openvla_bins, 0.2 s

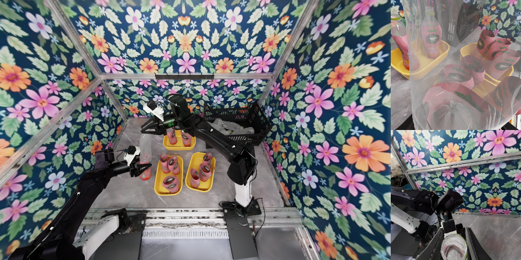R -222 -5 529, -95 30 -10, -27 -58 77, 27. L -259 165 649, 79 -12 60, 56 54 -63, 62. Camera 803, 0 -63 -78

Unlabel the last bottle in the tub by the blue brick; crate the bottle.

129 123 126 128 129 128 0 127 132 131 128 128 128 160
